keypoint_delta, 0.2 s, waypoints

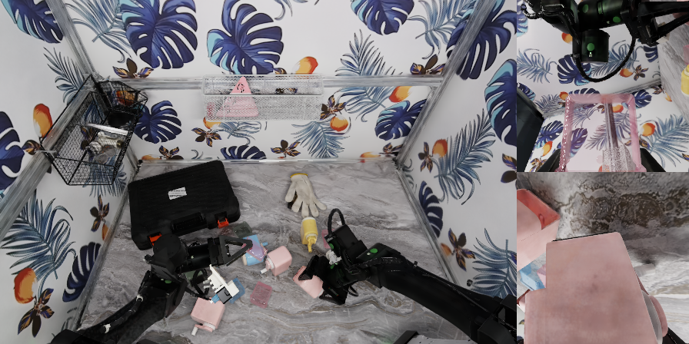R 152 790 284, -52 85 2, 74 46 -48, 78. L -30 630 325, 97 -4 23, -5 93 35, 54. Camera 872, 0 74 67, 100 0 0

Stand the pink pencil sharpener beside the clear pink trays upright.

R498500503531519475462474497 L500500500502462486498538515
